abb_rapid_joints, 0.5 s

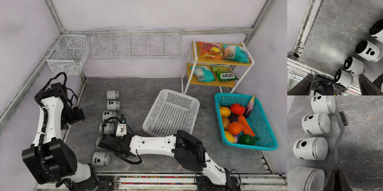R joints 76 130 102 -33 39 68, 226 188 85, 70 21 -68, 5 -97 -25, 8. L joints 21 83 79 -82 0 -9, 238 398 189, 7 4 -100, 49 -87 0, 74. Camera -120 39 852, 63 2 -78, 1 -100 -2
T_ROB_R: MoveAbsJ [76.4,130.3,101.7,-32.8,39.3,68.4], vmax, fine, tool0;
T_ROB_R: g_MoveTo 8.2;
T_ROB_L: MoveAbsJ [20.6,82.5,79.2,-81.7,-0.5,-9.3], vmax, fine, tool0;
T_ROB_L: g_MoveTo 74.0;

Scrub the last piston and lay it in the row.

T_ROB_R: MoveAbsJ [74.2,131.9,96.9,-20.5,36.4,66.9], vmax, fine, tool0;
T_ROB_R: g_MoveTo 0.0;
T_ROB_L: g_MoveTo 73.5;
